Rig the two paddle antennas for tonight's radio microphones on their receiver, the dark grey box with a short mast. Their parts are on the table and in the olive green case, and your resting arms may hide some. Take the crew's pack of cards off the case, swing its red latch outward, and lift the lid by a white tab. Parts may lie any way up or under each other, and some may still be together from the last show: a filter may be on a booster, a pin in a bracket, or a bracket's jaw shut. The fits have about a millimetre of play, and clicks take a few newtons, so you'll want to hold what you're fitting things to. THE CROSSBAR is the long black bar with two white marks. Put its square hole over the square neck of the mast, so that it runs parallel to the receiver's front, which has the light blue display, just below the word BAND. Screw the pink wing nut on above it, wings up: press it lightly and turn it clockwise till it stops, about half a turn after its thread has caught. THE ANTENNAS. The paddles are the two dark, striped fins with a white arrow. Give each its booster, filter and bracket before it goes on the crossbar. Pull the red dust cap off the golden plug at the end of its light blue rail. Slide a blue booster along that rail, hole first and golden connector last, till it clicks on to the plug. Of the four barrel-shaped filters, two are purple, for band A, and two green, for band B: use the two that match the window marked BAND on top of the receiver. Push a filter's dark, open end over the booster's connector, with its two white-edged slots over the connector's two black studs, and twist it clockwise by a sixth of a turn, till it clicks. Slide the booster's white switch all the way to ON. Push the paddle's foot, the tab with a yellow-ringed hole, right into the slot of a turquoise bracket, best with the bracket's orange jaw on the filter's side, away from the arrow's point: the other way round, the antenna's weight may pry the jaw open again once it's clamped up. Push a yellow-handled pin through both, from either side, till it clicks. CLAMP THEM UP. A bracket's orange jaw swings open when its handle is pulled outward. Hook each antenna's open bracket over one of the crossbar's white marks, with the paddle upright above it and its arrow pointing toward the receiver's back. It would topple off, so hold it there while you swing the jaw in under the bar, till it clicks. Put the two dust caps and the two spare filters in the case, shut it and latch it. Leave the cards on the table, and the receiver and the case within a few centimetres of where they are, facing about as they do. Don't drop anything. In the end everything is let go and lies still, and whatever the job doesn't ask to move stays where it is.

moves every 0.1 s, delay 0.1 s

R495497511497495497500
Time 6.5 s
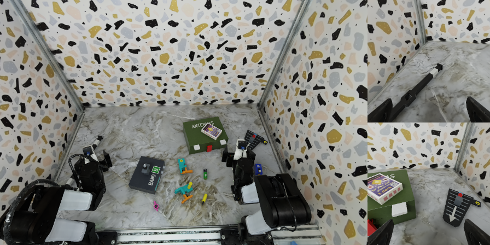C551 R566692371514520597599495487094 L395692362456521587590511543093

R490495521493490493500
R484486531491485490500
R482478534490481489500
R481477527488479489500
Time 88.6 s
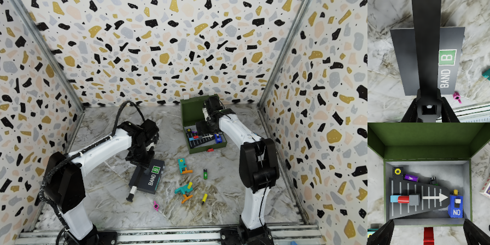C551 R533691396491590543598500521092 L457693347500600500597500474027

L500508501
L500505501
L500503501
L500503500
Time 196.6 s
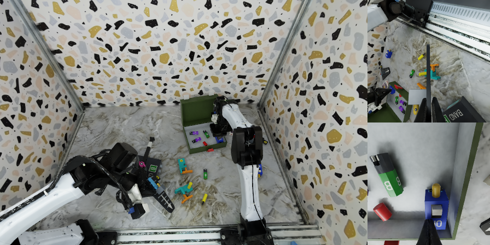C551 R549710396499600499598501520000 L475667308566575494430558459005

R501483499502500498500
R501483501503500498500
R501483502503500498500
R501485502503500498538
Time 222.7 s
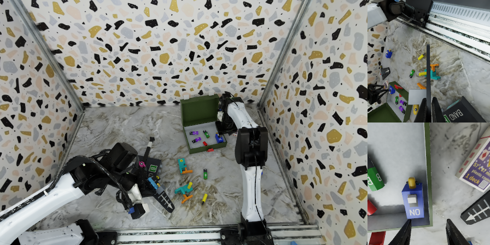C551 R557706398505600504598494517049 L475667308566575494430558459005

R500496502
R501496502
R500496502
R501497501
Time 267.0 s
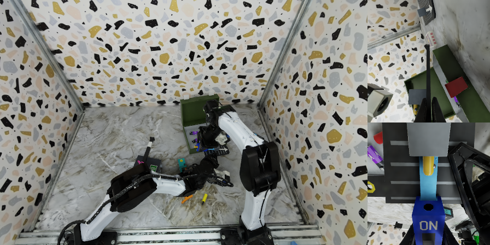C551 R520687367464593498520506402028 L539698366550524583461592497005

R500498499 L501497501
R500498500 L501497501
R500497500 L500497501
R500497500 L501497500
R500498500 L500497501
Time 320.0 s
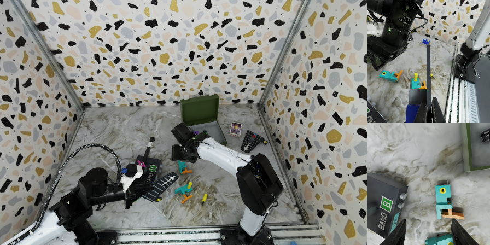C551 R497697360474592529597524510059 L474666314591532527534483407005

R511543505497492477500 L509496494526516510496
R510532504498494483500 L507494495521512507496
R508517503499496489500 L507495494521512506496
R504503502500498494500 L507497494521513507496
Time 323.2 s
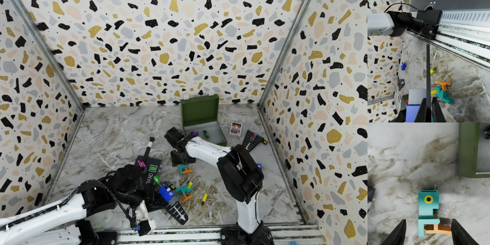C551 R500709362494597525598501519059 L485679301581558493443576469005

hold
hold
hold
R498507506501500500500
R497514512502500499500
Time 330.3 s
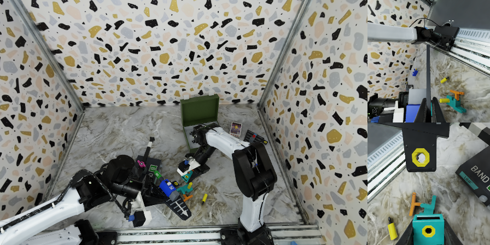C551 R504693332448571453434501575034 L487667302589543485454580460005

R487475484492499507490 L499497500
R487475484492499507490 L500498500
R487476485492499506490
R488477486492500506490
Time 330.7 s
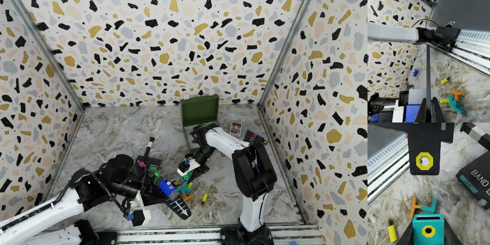C551 R503692331447570452433500574034 L486666302589542484455580459005

R489478487493500505490
R490479487492500505490
R490479487493500505490
R490479488493500505490
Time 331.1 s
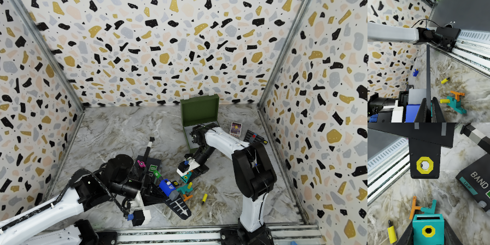C551 R503692331447569451432500573034 L487666302589542484455580459005

R492481489493501504490
R495486491494501503490
R498490493496501502490
R499494496
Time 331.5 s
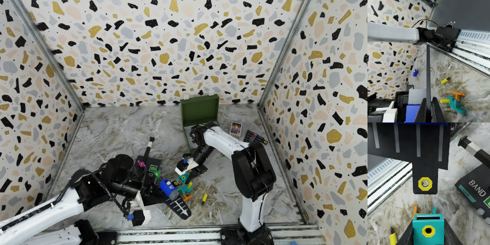C551 R500688329445565448432501573034 L487665302589542484455580459005

R500497498
hold
hold
hold
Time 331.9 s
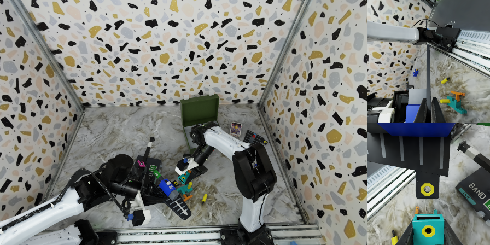C551 R500686328444563447432501574034 L487665302589542484455580459005

hold
R501502501
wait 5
R498501498499501500490
R496501495498502501490
R495501493497502502490
R493498492497502502490
R492496494498502502490
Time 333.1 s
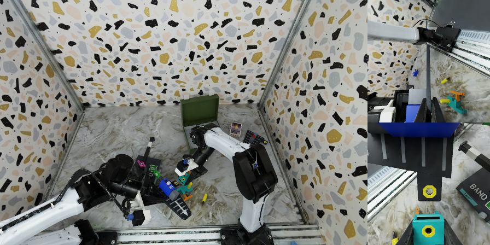C551 R500687327443563447433502574034 L487665302589542484455580459005

R491494494
R493495495
R495497497
R497499498
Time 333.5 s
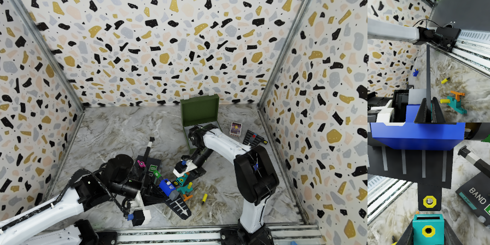C551 R498685325443563447433501574034 L487665302589542484455580459005

R497500499
R498500498
R498500498
R498500499
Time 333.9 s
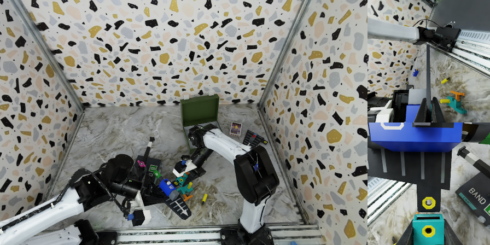C551 R498685325442562447433501575034 L487666302589542484455580459005

R498499499
hold
hold
hold
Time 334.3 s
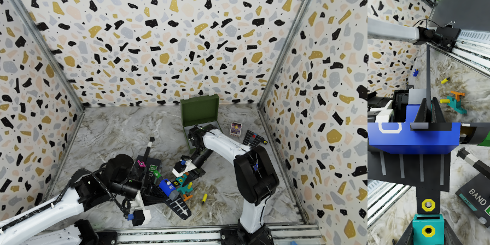C551 R497685325441561447434502575034 L487666302589542484455580459005

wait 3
R499499500
R499498499
R498498499
R498497499
R498497499
R498497499
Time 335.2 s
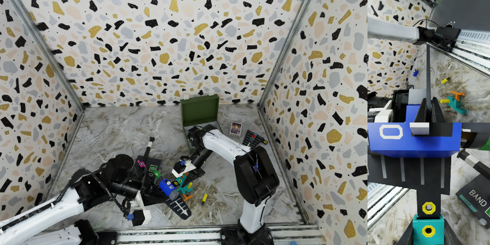C551 R497685324442561447434502575034 L487666302589542484455580459005

R498497499
R497497499
R497497499
R498498499
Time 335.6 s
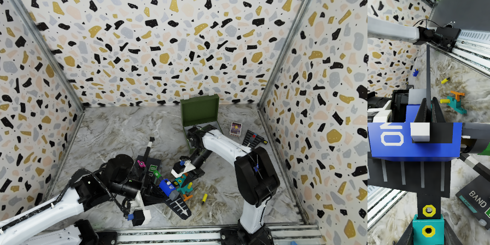C551 R496684324442561447434502575034 L487666302589542484455580459005

R498498499
R498498500
R499499500
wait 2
R499499500
R499498499
R498498499
R498497499
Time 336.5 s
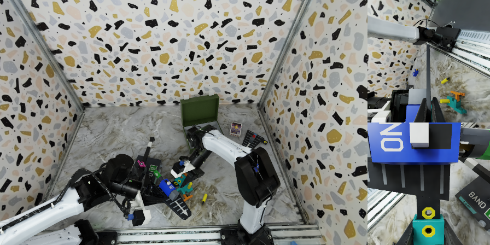C551 R496684324441561447434502575034 L487666302589542484455580459005

R498498499
R498497500
R499497500
R499498500
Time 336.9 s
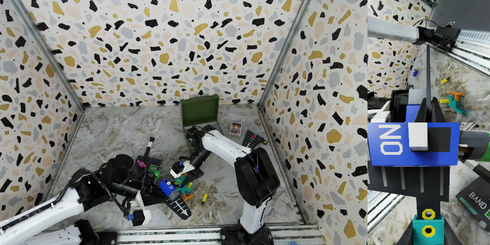C551 R496683323441561447434502575034 L487666302589542484455579459005

R499498500
R499498500
R499498501
hold
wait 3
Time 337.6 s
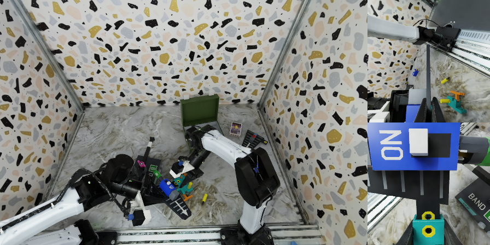C551 R495683323441561447434502575034 L487666302589542485455580459005

hold
R500499499
R498498498
R496496496499500500490
R495496496
R495496496
R496497497499500501490 L499501500
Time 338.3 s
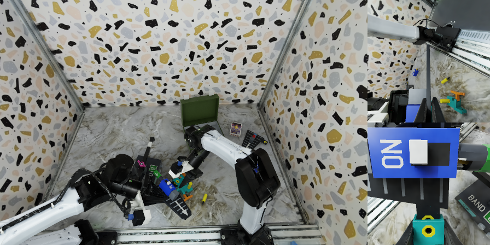C551 R494682322442561447434502575034 L487666302589542485455580459005

R497497497
R497497498 L499501500
R497497498 L499501501
R497497497499500502490 L499502501500500501496
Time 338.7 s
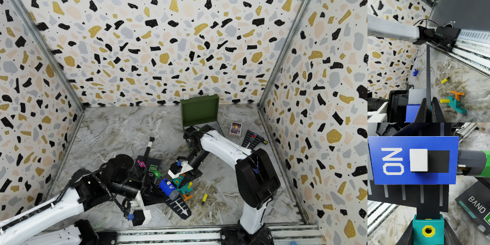C551 R494682322442561446434502575034 L487666302589542485455580459005

R497496497 L499502501
R497497497 L499502501
R497497498 L499502501
R498498498 L499502501
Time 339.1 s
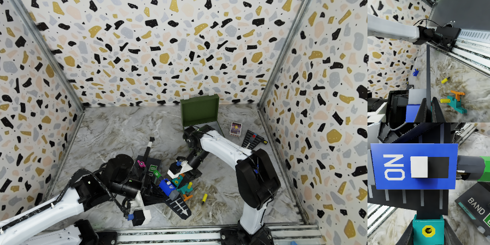C551 R493681321441560446434502575034 L487666302589542485455580460005

R498499499 L499502501
R498499499 L500502501
R498499499 L500502501
R499499499 L500502501
R499499499 L500502501
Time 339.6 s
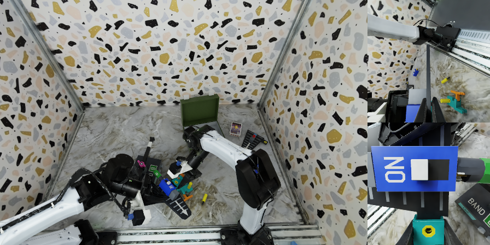C551 R493681321441560446434502575034 L487666303589542484455580460005

R499499499 L500502501
R499499499 L500502500
R499499499 L500502500
L500502500
L500502500
L500502500
L500502500
hold
R500500500 L499501501
R501501500
L499500501500500500526
L499500500500500500526
L499500500500500500518
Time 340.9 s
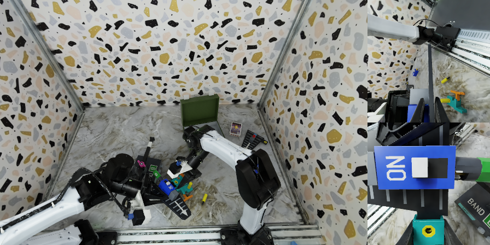C551 R493680321441560446434502575034 L487666303589543484455580460020

R502502501
R502502501
R502502501
R502502501
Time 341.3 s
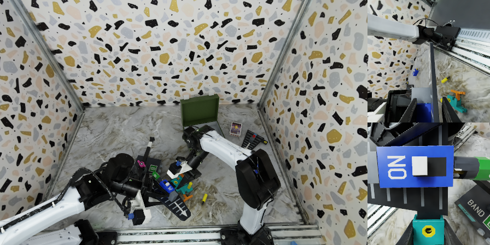C551 R493680321440559446433501575034 L487666303589543485455580460029

R502501501
hold
hold
L489494501
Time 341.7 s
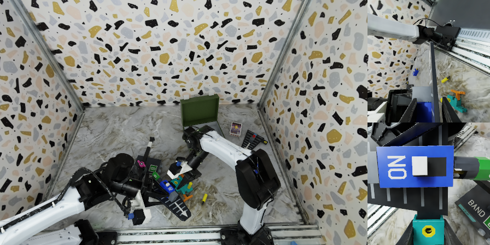C551 R493681321441559446433501574034 L487666303589543485455580460029

L478490502
L469486502
L465485497498504501500
R500493510502505503490 L476492491497506501500
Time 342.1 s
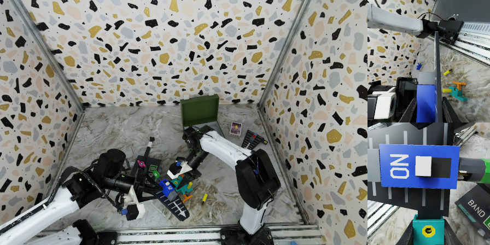C551 R493681321440559446433501574034 L480662307590542491458581460029

R500486520504511508490 L487498487496507501500
R502478529507515513490 L487507480495504505511
R501471534508518517490 L482510478495500510511
R498462531509516517490 L478516476495496515506
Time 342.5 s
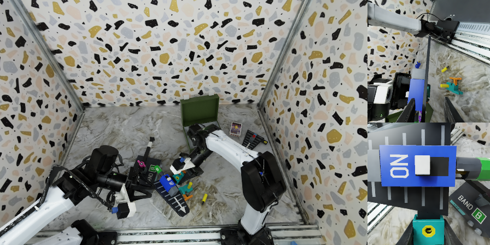C551 R494677326432557454441494580034 L474660307589544489456580460036

R496456526510513517490 L476523477496493519500
R495459520509510515490 L479527481495492519500
R493456513509507512490 L482531488494491520500
R492453508509505510490 L485533494494490521500
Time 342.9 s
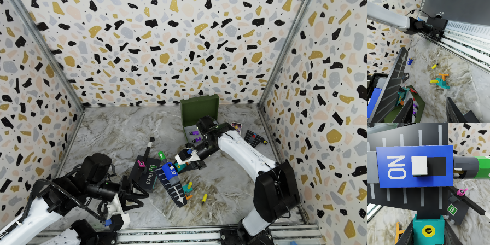C551 R495666332419551469454479586034 L469662300584554495449576460039

R490448504510504509490 L487535497494490522500
R491456504509503508490 L490529499494492518500
R492455500510502507490 L498531504495492518500
R491455496509501507490 L506534507496493519500
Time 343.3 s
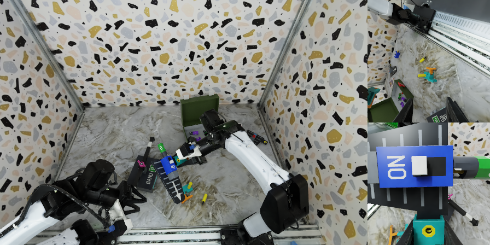C551 R495655333415548477459470586034 L466669299575566499440567456039

R491449493510501506490 L512537509496494520500
R493458495509501505490 L510527510498494515500
R495458492509502505490 L515525512501494513500
R496460491509502505490 L522525511502496512500
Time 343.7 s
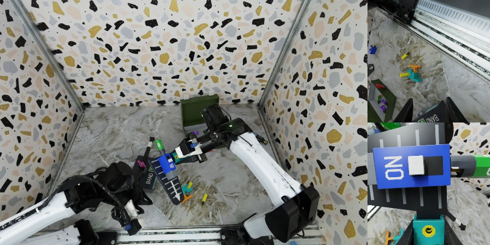C551 R493643329413545480461462584034 L469680300560580497429551451039

R496456489510503505490 L528529511502497512500
R497461493509503504490 L523524510502497509500
R499461492510503504490 L522526509503497509500
R500462492509504504490 L524525506504498508500
